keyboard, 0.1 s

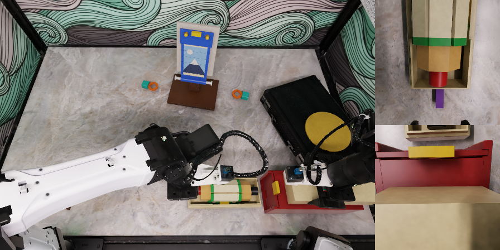R 313 589 143, -23 97 0, 1 0 100, 82. L 9 601 146, 20 98 1, 3 0 -100, 35. Camera 708, 1 88 47, 100 -1 0

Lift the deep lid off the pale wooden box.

R> x40 L> d1 r1 w1
